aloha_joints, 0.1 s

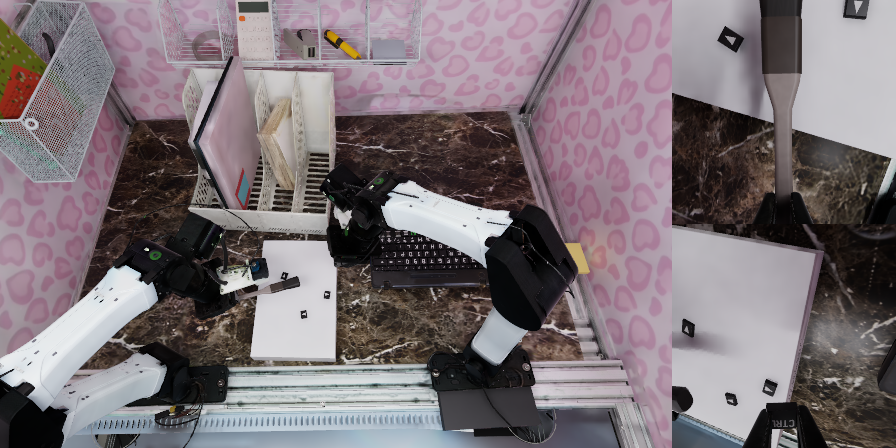R joints 44 95 70 -54 -16 40, 212 -36 109, -7 32 -94, 9 -94 -33, 16. L joints -29 58 41 -59 11 46, 147 183 102, 9 -28 -96, -97 -24 -2, 10. Camera -137 -27 875, 50 0 -87, -4 -100 -2
[-0.507, 1.019, 0.711, -1.031, 0.194, 0.802, 0.10, 0.761, 1.665, 1.227, -0.937, -0.278, 0.690, 0.17]

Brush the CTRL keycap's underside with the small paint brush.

[-0.451, 1.026, 0.680, -1.053, 0.233, 0.903, 0.00, 0.691, 1.676, 1.251, -1.012, -0.223, 0.602, 0.10]
